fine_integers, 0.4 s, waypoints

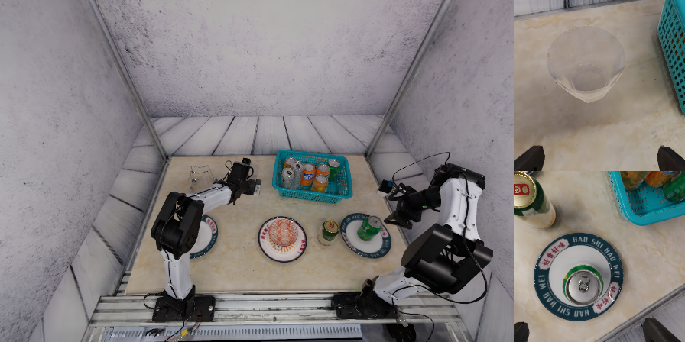R 257 -408 221, 29 33 -90, 86 -50 10, 88. L 473 95 107, 68 -24 -69, -28 -96 6, 88. Camera -139 55 875, 67 0 -75, -1 -100 -1
25692,-40835,22082,-25198,-14965,-6471,8753,47262,9535,10657,27200,-3555,11539,8757

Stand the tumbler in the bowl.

25723,-40933,21888,-25206,-14931,-6351,8790,50357,9835,12379,26406,-4383,13038,8820
